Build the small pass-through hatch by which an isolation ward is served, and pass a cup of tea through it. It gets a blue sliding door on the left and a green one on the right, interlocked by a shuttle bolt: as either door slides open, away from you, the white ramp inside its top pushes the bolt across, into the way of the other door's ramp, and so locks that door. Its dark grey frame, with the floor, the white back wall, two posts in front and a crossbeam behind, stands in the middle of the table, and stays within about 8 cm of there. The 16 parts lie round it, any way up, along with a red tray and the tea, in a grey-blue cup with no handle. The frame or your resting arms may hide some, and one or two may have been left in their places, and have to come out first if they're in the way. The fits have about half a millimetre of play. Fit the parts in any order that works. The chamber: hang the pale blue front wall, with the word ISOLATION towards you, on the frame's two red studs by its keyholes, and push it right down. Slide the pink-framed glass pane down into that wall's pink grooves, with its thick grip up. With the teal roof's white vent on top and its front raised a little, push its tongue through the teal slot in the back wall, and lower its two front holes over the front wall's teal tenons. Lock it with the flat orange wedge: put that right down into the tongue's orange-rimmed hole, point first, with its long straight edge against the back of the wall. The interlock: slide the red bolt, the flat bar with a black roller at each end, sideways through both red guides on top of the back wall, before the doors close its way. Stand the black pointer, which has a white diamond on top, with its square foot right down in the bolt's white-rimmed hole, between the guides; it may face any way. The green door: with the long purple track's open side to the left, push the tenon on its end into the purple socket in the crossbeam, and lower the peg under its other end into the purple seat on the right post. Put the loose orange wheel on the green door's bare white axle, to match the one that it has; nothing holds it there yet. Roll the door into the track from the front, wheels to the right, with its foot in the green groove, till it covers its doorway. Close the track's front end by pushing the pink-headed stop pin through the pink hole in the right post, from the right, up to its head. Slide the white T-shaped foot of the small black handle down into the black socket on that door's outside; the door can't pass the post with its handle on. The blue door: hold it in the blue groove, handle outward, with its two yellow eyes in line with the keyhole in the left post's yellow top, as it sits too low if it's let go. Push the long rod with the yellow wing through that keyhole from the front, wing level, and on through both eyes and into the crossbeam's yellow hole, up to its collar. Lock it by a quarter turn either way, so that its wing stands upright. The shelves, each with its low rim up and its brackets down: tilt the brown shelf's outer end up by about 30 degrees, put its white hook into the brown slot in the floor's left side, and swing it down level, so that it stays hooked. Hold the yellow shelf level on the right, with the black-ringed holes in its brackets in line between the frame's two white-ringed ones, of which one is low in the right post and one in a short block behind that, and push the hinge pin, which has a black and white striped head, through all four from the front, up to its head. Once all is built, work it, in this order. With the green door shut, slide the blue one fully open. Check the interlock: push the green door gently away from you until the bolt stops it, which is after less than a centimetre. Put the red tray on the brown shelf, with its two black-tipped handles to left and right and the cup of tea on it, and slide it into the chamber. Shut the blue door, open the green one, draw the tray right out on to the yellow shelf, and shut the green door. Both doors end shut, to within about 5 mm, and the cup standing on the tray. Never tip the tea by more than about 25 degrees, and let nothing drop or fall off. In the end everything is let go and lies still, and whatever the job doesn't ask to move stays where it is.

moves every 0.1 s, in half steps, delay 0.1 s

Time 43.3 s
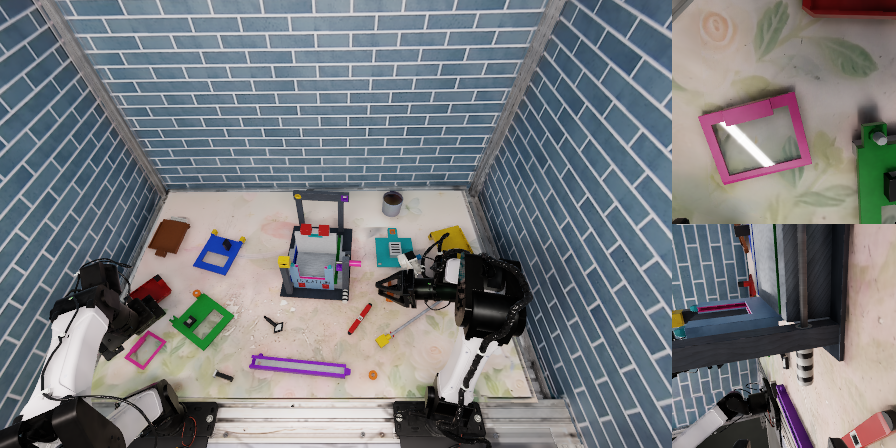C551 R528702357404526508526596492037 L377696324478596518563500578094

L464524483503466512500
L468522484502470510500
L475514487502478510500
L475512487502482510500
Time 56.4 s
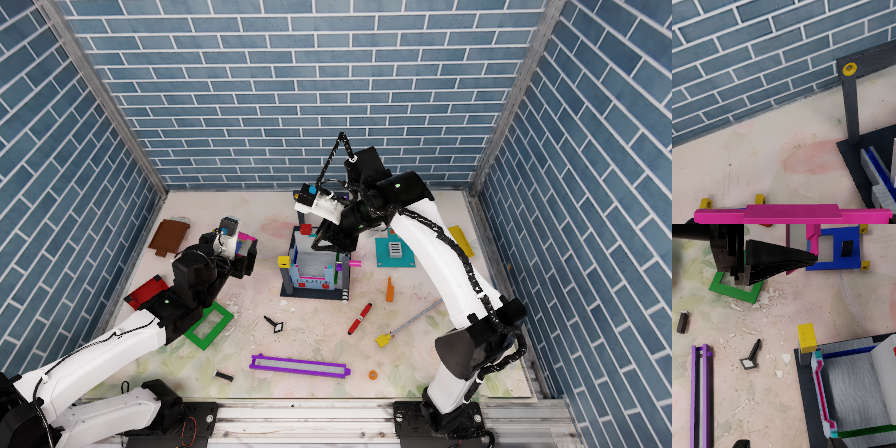C551 R488642354436577508522509597037 L439660369515524596594527478081

L503476501509500496490
L503476501509500496490
L503478501509500496490
L503482501507500497490
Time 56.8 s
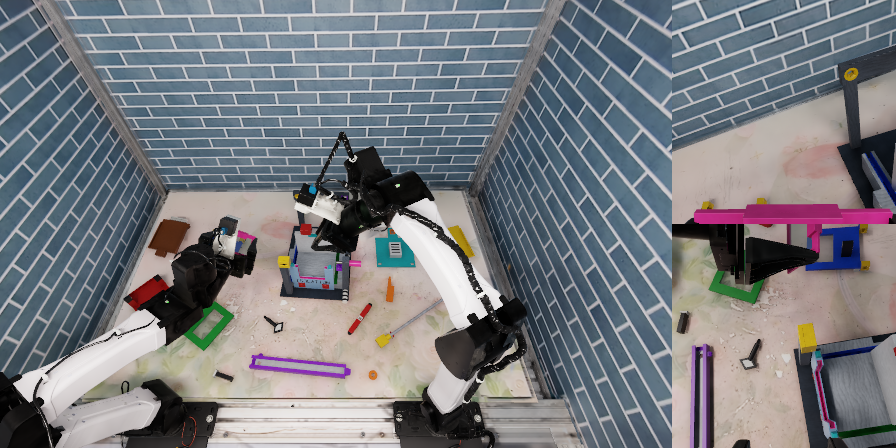C551 R488642354436577508522509597037 L439659370516521597594526479081

L500486500
L500494500
hold
hold
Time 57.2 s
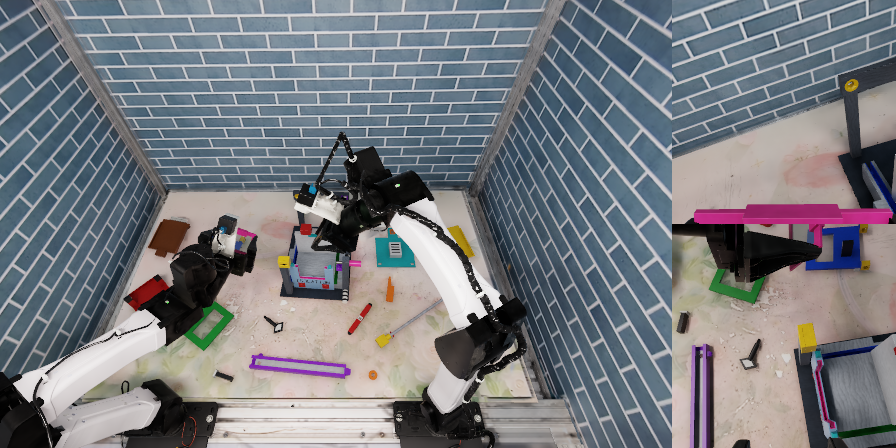C551 R488642354436577508522509597037 L439657370516519597594526480081

L507496497503500501490
L514492496504502500490
L523490496506502499490
L522490499508502499490
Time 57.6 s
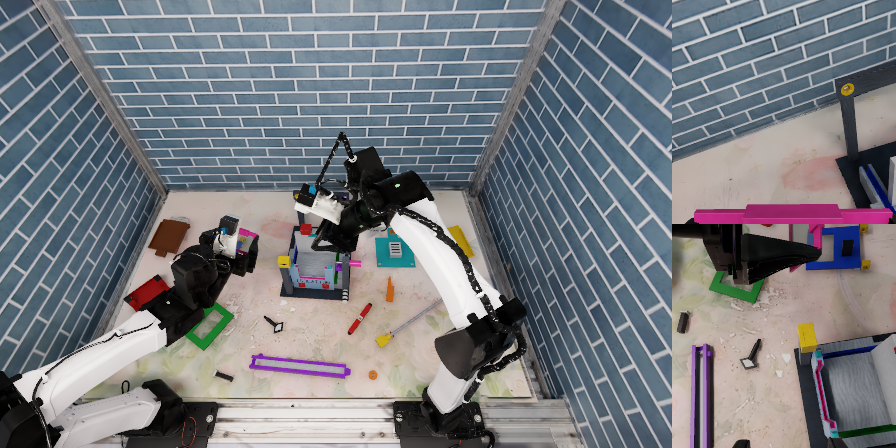C551 R488642354436577507522509597037 L442656369517516597594526479081

L524492500509502500490
L523496503509500500490
L525500502507500501490
L525498502507500501490
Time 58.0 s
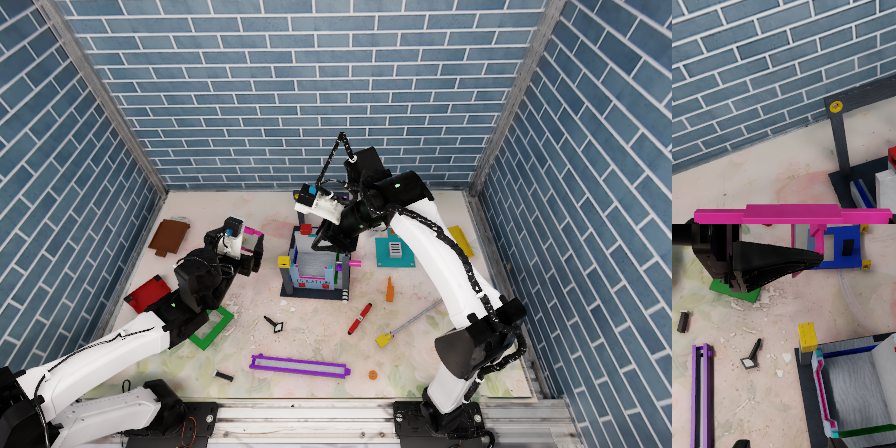C551 R488642354436577507522509597037 L446654368519512598594527479081

L525496502509500500490
L523498503509500500490
L525500502506500499490
L525500502506500499490
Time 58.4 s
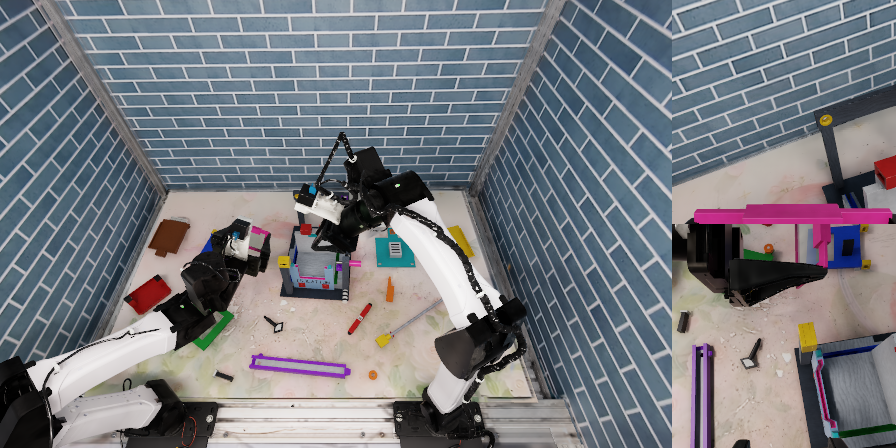C551 R488642354436577507522509597037 L450653368520506598594527479081

L526500499506500499490
L527500501508498499490
L526500499509498500490
L524504500507498501490
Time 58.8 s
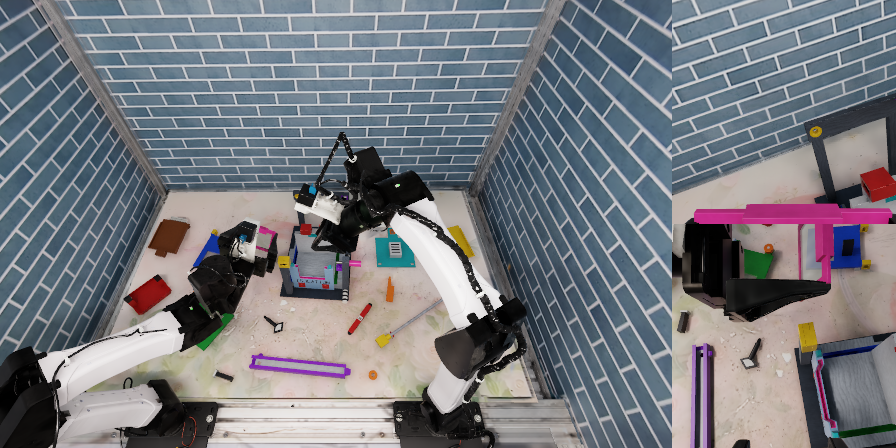C551 R488642354436577507522509597037 L454652367521502598594527480081

L524504500506498499490
L524504500506498499490
L526506499506500499490
L526506499506500499490
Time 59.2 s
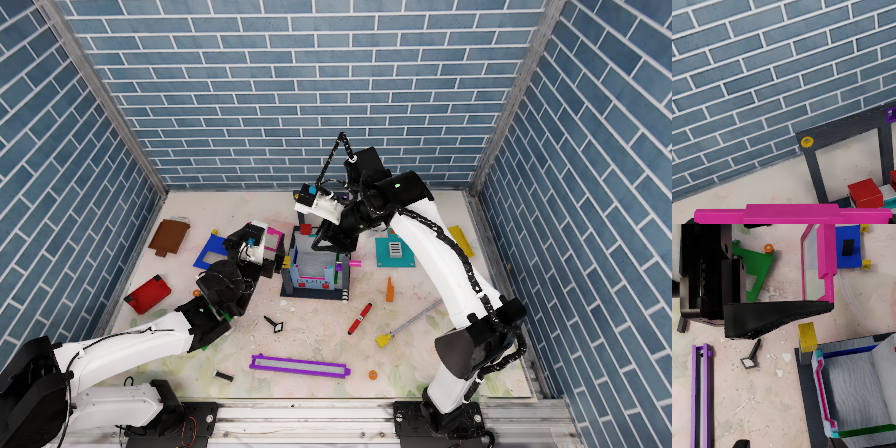C551 R488642354436577507522509597037 L458652366521498598594527481081

L525508497506500499490
L527510497506500499490
L527512497506500499490
L527512497506498499490
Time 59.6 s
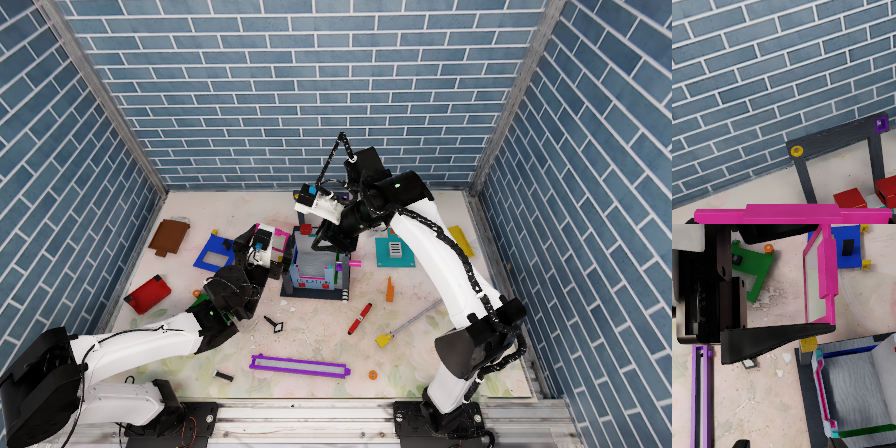C551 R488642354436577507522509597037 L463652365521494597594527481081

L526512495506498499490
L526512495
L524512494504500500490
L524512496505500502490
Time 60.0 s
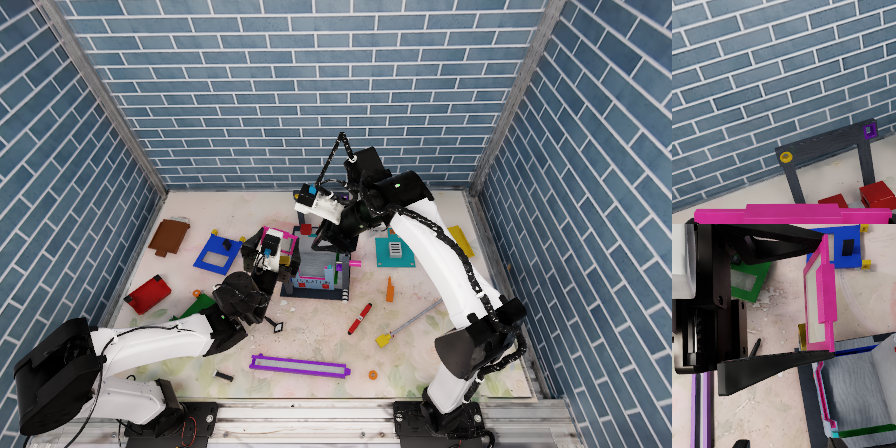C551 R488642354436577507522509597037 L467653363521490597595526482081

L525512493505500502490
L527516492505502502490
L530516489
L531516486504502500490
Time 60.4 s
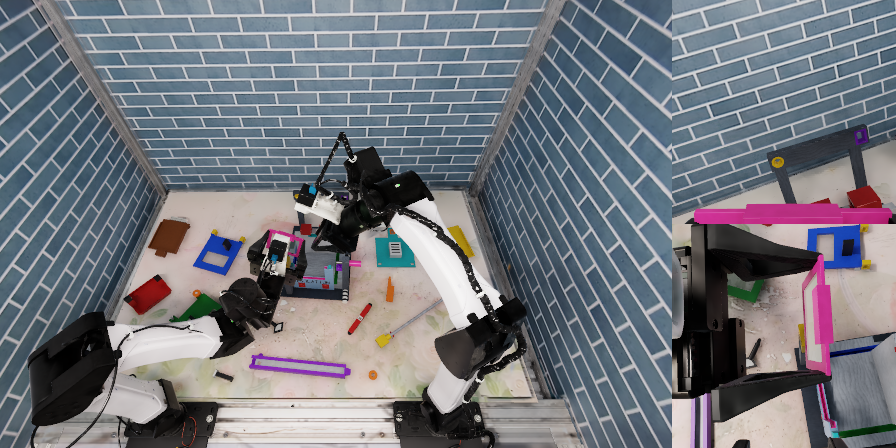C551 R488642354436577507522509597037 L470653362522487597595526482081

L532516483504502500490
L532516483506502499490
L529514482504502500490
L528512483504504500490
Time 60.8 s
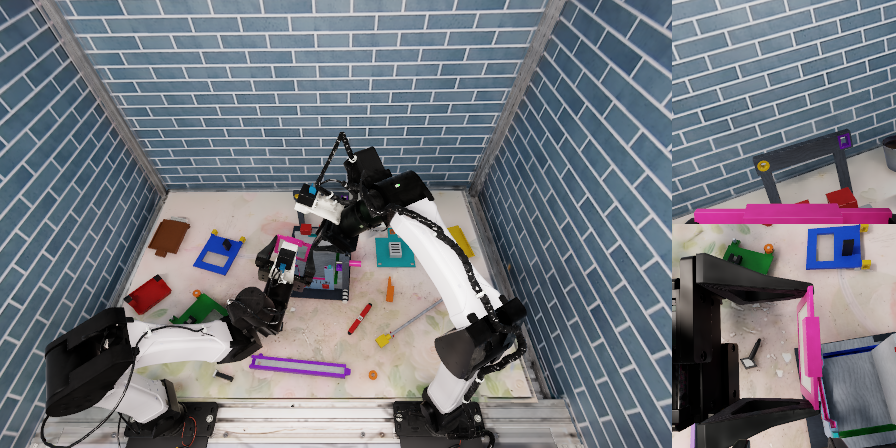C551 R488642354436577507522509597037 L475654358523483596595525482081

L522510486
L516510491
L515512493501502502490
L516514493
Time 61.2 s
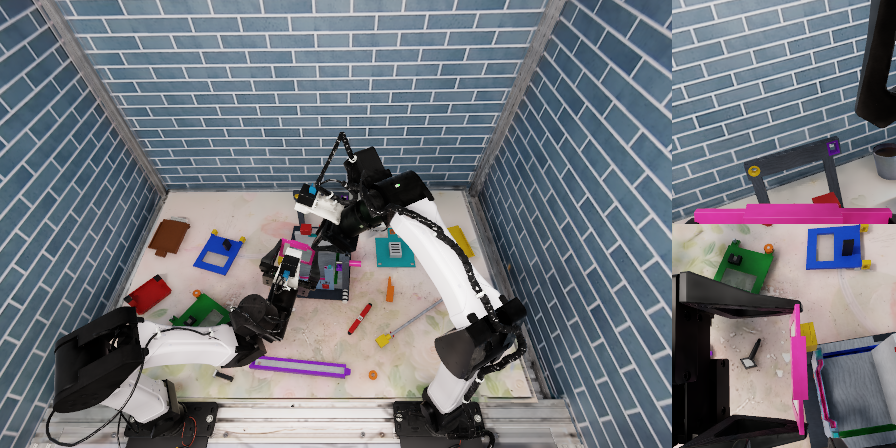C551 R488642354436577507522509597037 L477653356524480595595523481081

L520516491500504504490
L521516488500504504490
L518516492
L515516495
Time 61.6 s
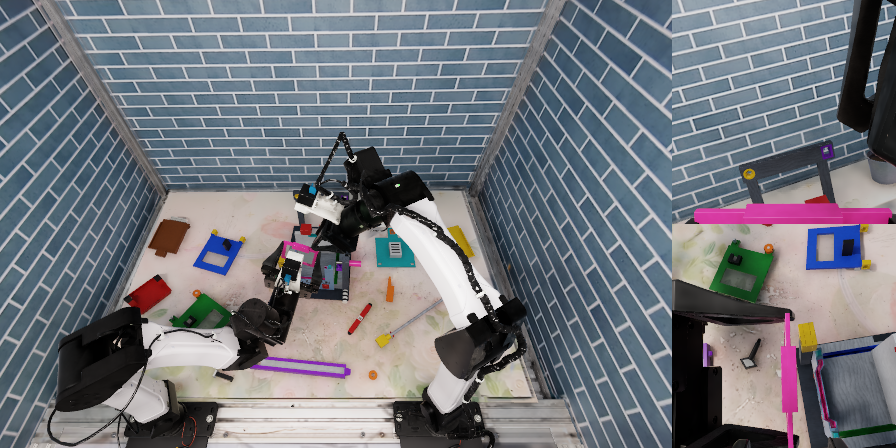C551 R488642354436577507522509597037 L479653354525479595595522480081

L512518501499502507490
L510518502499502507490
L511520504499502507490
L511520504497502508490
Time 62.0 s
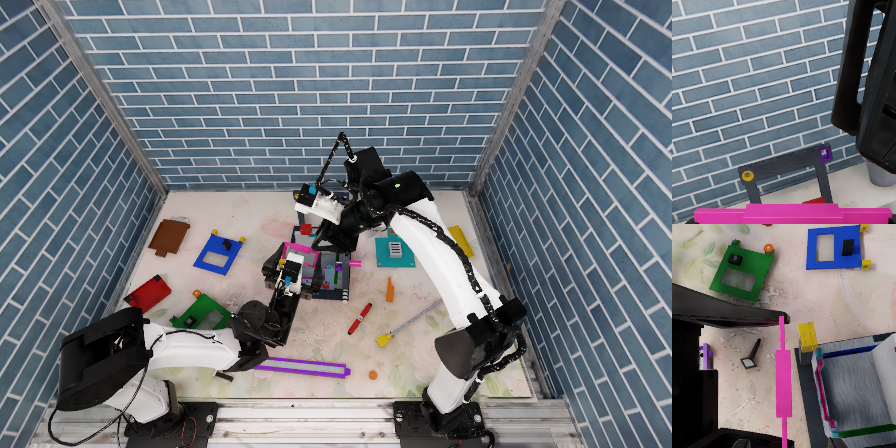C551 R488642354436577507522509597037 L479653353524478594596522480081

L510518502497502508490
L507510501
L505508502
L505506502
